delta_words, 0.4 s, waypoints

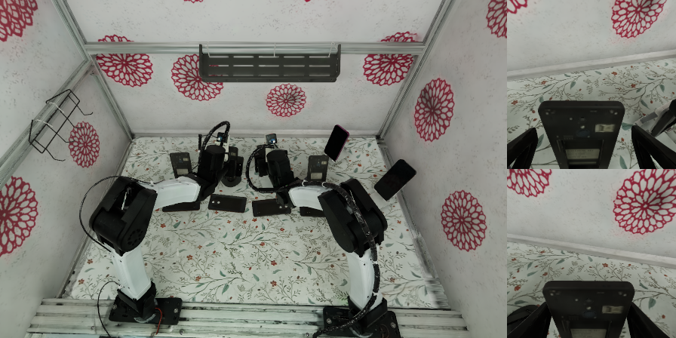R 35 714 651, -20 28 94, 98 0 21, 70. L -108 720 641, 20 43 88, 97 2 -23, 93. Camera 867, -2 78 63, 100 2 0

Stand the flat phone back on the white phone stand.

R right 2 down 8 tipaway 0 close 40 L up 1 away 6 tipaway 1 cw 1 open 1
